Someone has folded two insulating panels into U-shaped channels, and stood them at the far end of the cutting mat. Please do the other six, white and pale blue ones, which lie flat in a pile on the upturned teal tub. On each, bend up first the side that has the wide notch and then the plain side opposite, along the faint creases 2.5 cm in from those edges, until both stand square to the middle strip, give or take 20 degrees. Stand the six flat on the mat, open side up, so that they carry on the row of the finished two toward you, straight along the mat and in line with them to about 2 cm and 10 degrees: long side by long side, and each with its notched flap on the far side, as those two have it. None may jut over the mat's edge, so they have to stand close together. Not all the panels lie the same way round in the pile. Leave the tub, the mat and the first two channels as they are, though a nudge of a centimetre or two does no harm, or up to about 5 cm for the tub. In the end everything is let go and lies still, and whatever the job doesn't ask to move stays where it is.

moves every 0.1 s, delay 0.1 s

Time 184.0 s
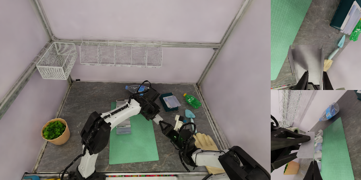C548 R552684357448516584548587513001 L544680365554582520564445554023

R501500500500500499500 L501499501
R501500500502500496500 L504498503
R501500499504499494500 L506496505
R500500499505499492500 L508495507
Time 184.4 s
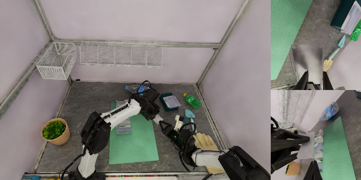C548 R552684357448516584547587513001 L544678365554582520564445554023

R500500499505498491500 L509498507
R500500499504499493500 L507506505
R500500499503499495500 L505513503497501503500
R500500499503499496500 L503515501497501503500
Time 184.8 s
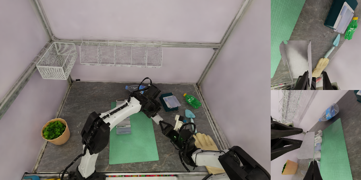C548 R552684357448516584551584516001 L546675367555581521563443553023

R500500499502499497500 L504513502498501502500
R500500499502499497500 L504511502
L504511502
L504510502
